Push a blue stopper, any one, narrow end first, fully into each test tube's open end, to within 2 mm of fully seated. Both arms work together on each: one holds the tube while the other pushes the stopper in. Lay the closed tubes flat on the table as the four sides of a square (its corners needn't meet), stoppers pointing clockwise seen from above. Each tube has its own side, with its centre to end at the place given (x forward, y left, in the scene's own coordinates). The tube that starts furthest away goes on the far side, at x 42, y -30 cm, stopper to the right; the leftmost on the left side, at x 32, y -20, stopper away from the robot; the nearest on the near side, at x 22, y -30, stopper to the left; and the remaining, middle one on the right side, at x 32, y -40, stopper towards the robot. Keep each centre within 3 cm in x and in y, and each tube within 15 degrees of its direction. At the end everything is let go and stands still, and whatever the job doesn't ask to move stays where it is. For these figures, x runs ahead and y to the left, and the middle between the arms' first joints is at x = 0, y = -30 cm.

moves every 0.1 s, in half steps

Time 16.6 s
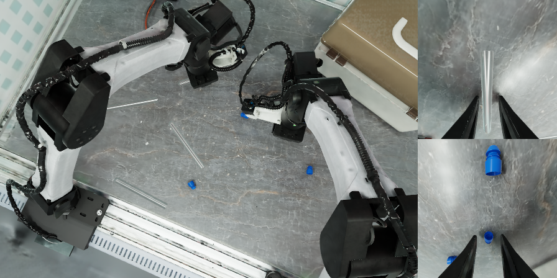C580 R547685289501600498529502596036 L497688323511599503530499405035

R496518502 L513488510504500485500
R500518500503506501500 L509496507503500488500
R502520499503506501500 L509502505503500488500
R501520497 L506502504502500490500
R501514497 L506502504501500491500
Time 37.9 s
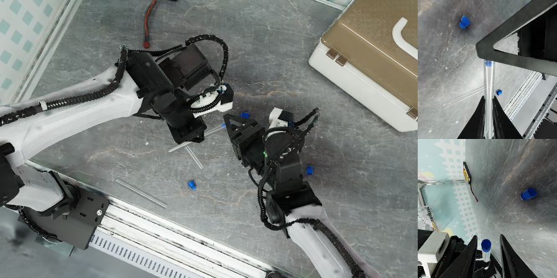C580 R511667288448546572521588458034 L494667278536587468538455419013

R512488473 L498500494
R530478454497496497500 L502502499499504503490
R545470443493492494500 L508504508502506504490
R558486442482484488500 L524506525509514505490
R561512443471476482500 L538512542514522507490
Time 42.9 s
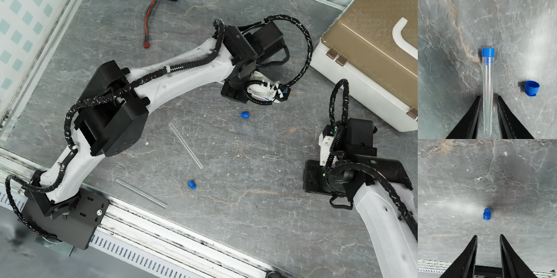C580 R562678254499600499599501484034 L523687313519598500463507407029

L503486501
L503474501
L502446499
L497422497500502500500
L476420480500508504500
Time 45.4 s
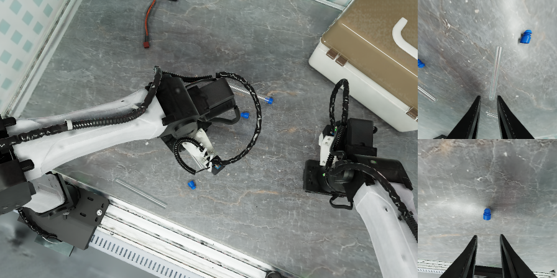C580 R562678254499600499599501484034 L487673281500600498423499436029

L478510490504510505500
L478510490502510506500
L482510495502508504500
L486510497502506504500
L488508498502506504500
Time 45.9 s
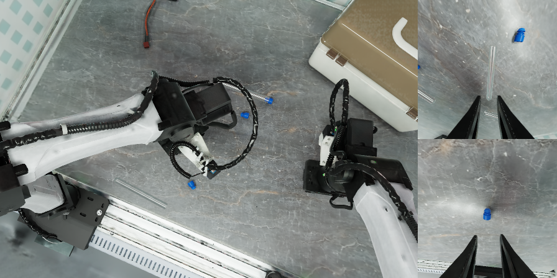C580 R562678254499600499599501484034 L486673279499600499421499438029

L488508498502506504500
L489508500501506502500
L491508499
L491506499
L496504500
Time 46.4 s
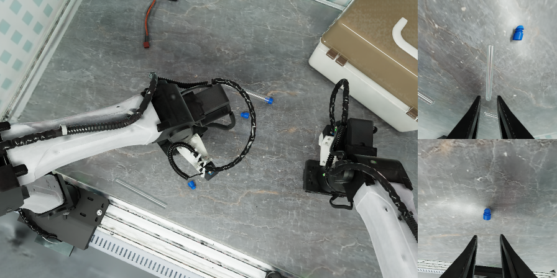C580 R562678254499600499599501484034 L485674279499600499420499440029

hold
hold
hold
R500506504 L501508497497500497506
R499510509500504500500 L502514495493500494506
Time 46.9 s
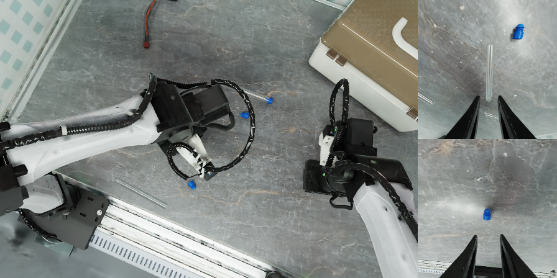C580 R563678255499600499599501484034 L485675279499600500419499441033

R498526516500506500500 L506530489482500488500
R497538519497508499500 L513538484475502482500
R498538516497508499500 L514530487477500482500
R498538510496506500500 L517530488480500485500
R497532508 L519530488483502486500
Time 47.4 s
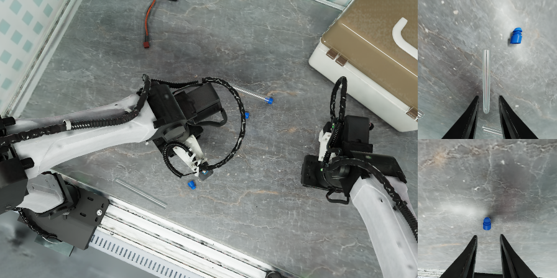C580 R563682257499600501598501479034 L484680277505599491419499442035

R496534506 L515532489483502490500
R496534502 L511534491483500492500
R496530500 L509532492485500496500
R497528499 L505534491488500497500
R497526497 L505534491488498498500
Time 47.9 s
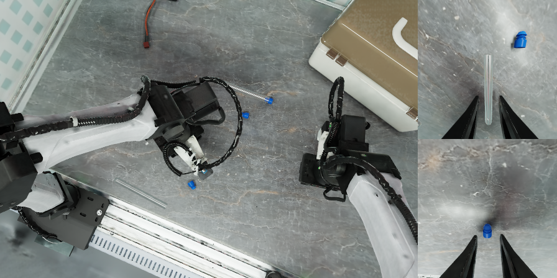C580 R563685259500600501598501478034 L486683277510599487418501443035

R496526495 L503534492489498500500
R496524495 L501530493489498500500
R496520495 L501524493492498501500
R496518495 L499520494492498501500
R496518495 L499516494492498501500
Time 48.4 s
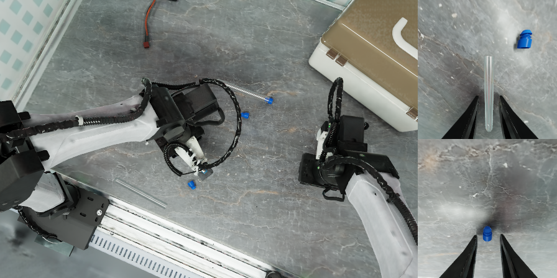C580 R563686259500600501598501478034 L486685277511599487418501443035

R495518493 L499516494490498502500
R496514495 L499516492490498502500
R498508496 L499514494492498501500
L500506496
hold
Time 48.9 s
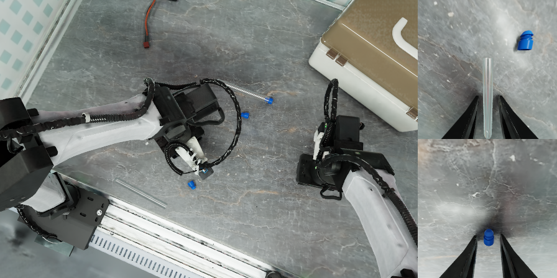C580 R562688258499600499598500479034 L486687276510598483419499442035

hold
hold
hold
R500500500500502500466 L498502501501500502465
R500500500500502500466 L498502501501500502465
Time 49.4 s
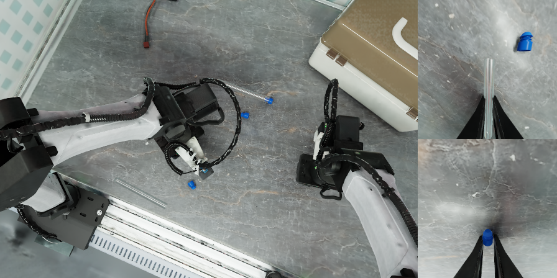C580 R562688258499600499598500479014 L486687276511598483419499442013

R500500500500502500487 L498502501501500502486
R500500500500500500488 L501500502501500502488
R500500500500500500488 L501500502501500502488
L501500502500500500488
R500486500 L501494502
R500470500 L501486502
R500442500501496497490 L501466502
R501416506503492497490 L501446502
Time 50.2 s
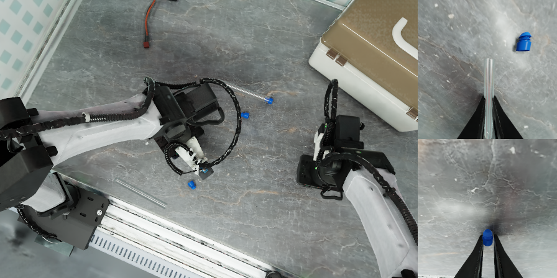C580 R562686257499600496598500478014 L486687276510598482419498442013

R499414513505478491490 L505430502501494502490
R498426512505468487490 L506420504499490503490
R497450503503456481490 L505428502496482506490
R498466501501450478490 L504440500494476507490
R501468508505446476490 L503458497490470511490
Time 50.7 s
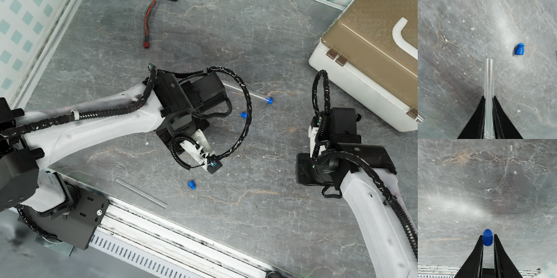C580 R560678259508600498600492499014 L489677277509598482423495436013

R503468512509444476490 L505470496487466514490
R505468515512444477490 L509480496485464515490
R505470515514444477490 L509486496483462516490
R503472518516444478490 L508486494480462515490
R504474520516442478490 L511482495481460512490
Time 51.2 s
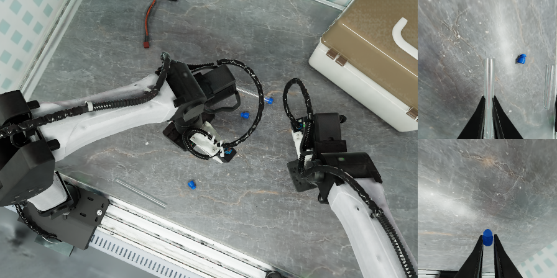C580 R559676260519598506593480530014 L491676278505597476438484423013

R503472523519442479490 L512482497481460511490
R501472528522442480490 L513482494479460511490
R499472529522442480490 L513482494479460511490
R497470529524442481490 L515482494479462511490
R498470531525442483490 L514482492478462510490
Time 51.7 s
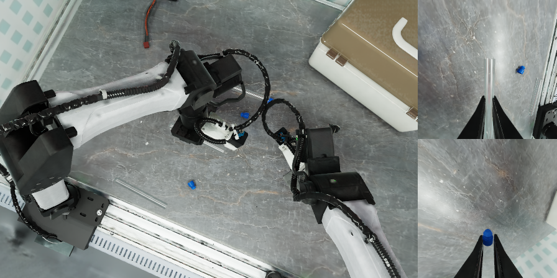C580 R559675261524595521576468557014 L494675279506594467458472413013

R496468532526442484490 L515480494478462510490
R495468535529442485490 L515482494477460508490
R492468536529442485490 L517480495477460508490
R489468535529442487490 L517480495476462506490
R486466539531440491490 L519480494476462504490
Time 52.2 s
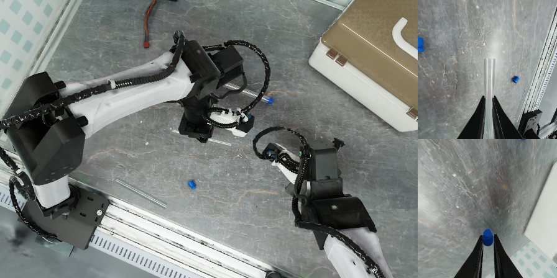C580 R558674262522590538551456574014 L497674279510590458480461410013

R480468545532440493490 L519480494476462504490
R473466553533440495490 L519480494475462502490
R461468567535440496490 L522480495477462501490
R451468578536440498490 L523480497476462500490
R442468584537440499490 L526480500478462499490
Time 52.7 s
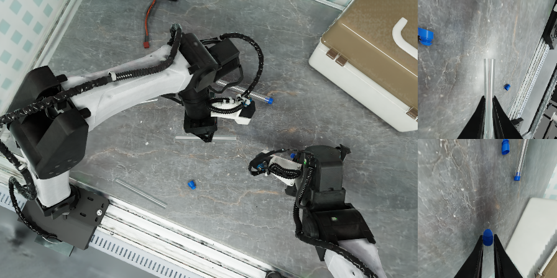C580 R553673270508583555523445580014 L500673279519585450501449414013

R439472585535440500490 L529484501477462497490
R436474584534440503490 L529486501476462495490
R437470586535440505490 L528486499476462495490
R434464585535442506490 L523490499478466494490
R437456582535446506490 L521488498482472495490
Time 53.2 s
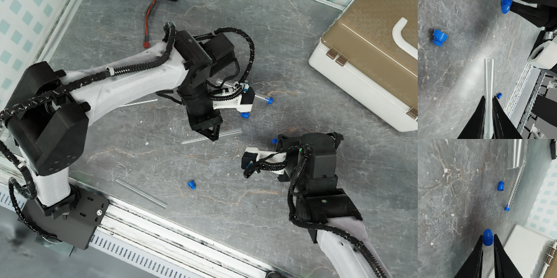C580 R543676280487577562498437578014 L503672280530578446519439423013

R447450573535456506490 L519484498487478495490
R452452556530464504490 L517482499491484493490
R455456541524470505490 L513480501495488493490
R458460533521476504490 L509482501497492493490
R463462531519480505490 L506480499497494493490
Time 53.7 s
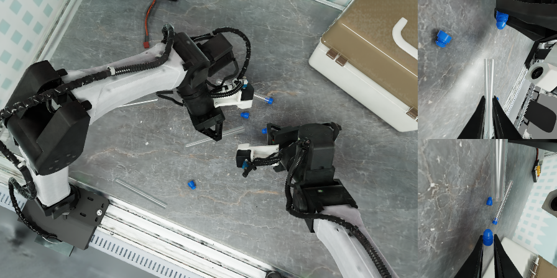C580 R536674286475572565487431571014 L505673280535576445525436428013

R464466527517480504490 L506480499497494493490
R467468525515484504490 L506478499499496494490
R468466522515486504490 L506480499499498494490
R469468520514486503490 L504480500
R474468520512488503490 L502484499
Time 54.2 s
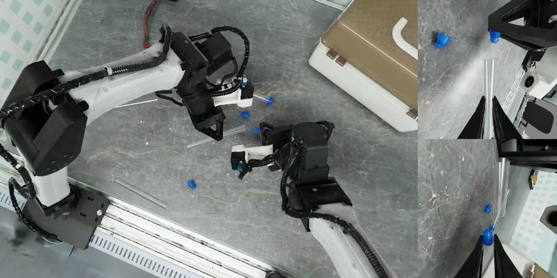C580 R532674286471570565483430569014 L505671279538574444525434429013

R480468519512490503490 L502490499
R485468522512492503490
R486470519512494503490
R486470519512494503490
R486470519512494503490
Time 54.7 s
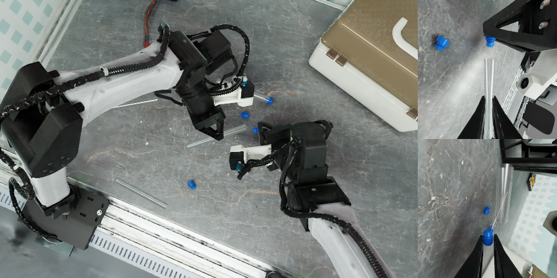C580 R531673287470570565482429568014 L506670279539574445524434429013

R490472517510494502490
R493478514508496503490
R496488506
hold
hold
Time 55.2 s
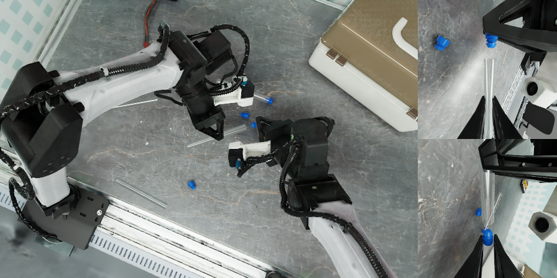C580 R530670289467566567482426564014 L506670279539574445524434429013

hold
R504502498
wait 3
R500504500
R496508502
R496508502
R498508501
R500510500
R499510498
R499510498
R499510498
R499510498
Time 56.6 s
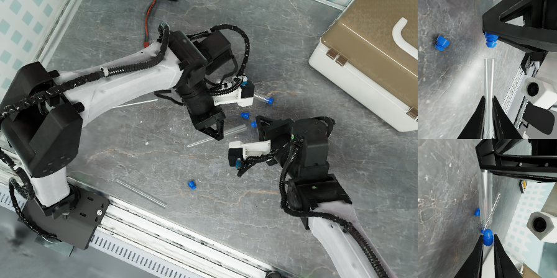C580 R530670290467566568482425564014 L506670279539574445524434429013

R499510498
R499508498
R500504500
hold
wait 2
R495502498499498498490
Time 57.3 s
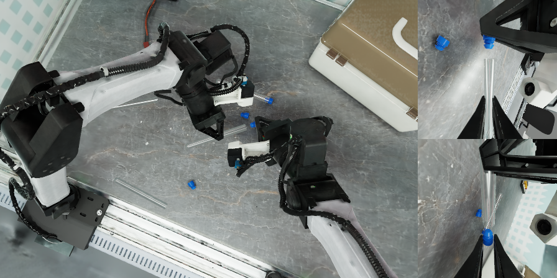C580 R529671289467566567482426564014 L506670279539574445524434429013

R488502497
R483502496500494500490
R483500496
R485500496500494500490
R482500493500494500490
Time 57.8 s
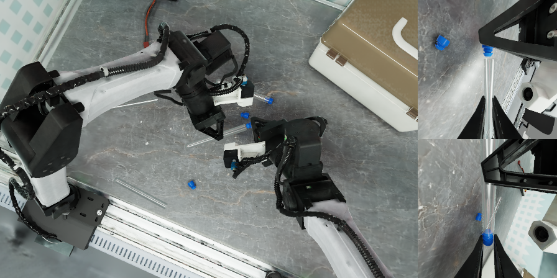C580 R527671289466566567480425564014 L506670279538574445524434429013

R482502493500494500490
R479500492500494500490
R483502492498494501490
R489502494
R483500490499492503490 L510496502502500495490
